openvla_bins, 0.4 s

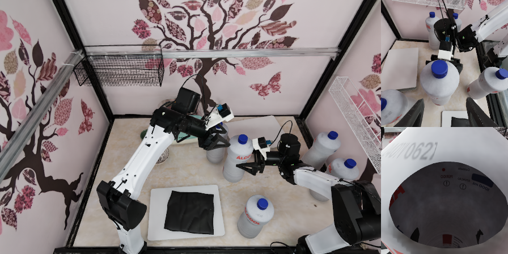R 191 117 809, -99 -2 16, 12 -75 65, 77. L 115 36 696, 86 30 40, 8 71 -70, 54. Camera 918, -2 -66 -75

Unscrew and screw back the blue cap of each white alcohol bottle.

129 128 128 128 129 129 98 132 128 127 128 129 128 146
